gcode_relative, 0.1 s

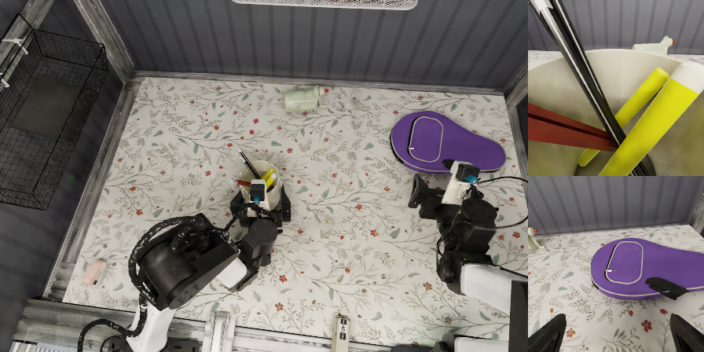R 376 -334 104, 94 -5 -34, -9 -99 -10, 94. L 381 75 48, 98 0 -19, 0 -100 1, 94. Camera 5 3 873, 45 7 -89, 3 -100 -7

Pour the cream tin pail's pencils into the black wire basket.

G4 P0
